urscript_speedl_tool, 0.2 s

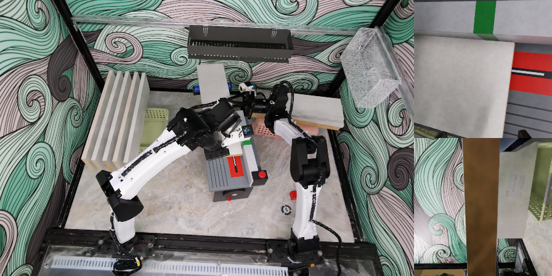R 103 758 606, -100 -1 4, -1 100 0, 48. L 57 689 385, 31 89 33, 24 26 -93, 50. Camera 1000, 2 86 51, 100 -2 0

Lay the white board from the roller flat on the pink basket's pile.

speedl(in_tool([0.000, 0.000, 0.000, 0.00, 0.00, 0.00]), a=5) # right
rq_move(125) # right
speedl(in_tool([0.001, 0.003, 0.000, 0.02, -0.01, -0.01]), a=5) # left
rq_move(120) # left
